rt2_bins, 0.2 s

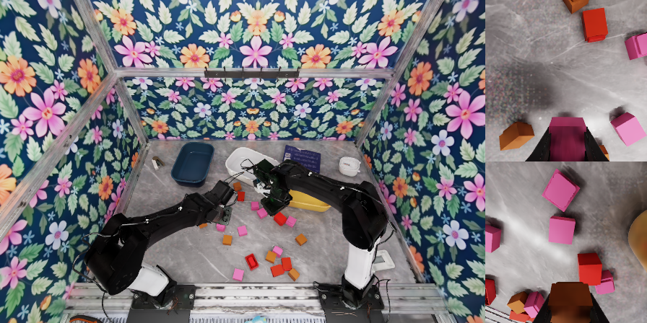R 272 -70 93, 2 2 -100, 61 -79 -1, 31. L 266 133 76, 41 -11 -91, -27 -96 0, 31. Camera -152 50 875, 65 0 -76, 0 -100 0

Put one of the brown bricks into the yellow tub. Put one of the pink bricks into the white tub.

0 144 116 137 128 126 128 255 148 120 135 127 125 124 255
